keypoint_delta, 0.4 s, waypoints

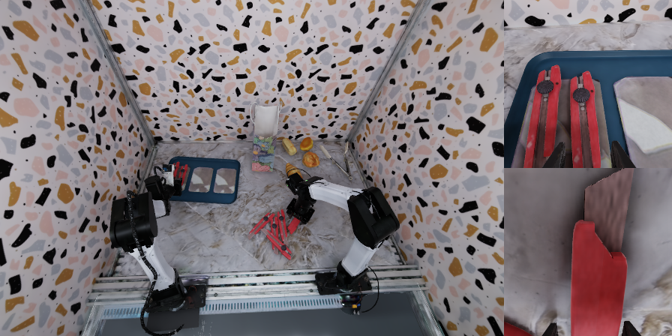R 220 863 391, -4 100 -8, 81 -1 -58, 47. L -332 819 567, 9 42 90, 100 -2 -9, 35. Camera 882, 2 79 62, 100 -3 0

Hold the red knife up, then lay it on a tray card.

R500500500504499498497499504 L500491502496501500505502499
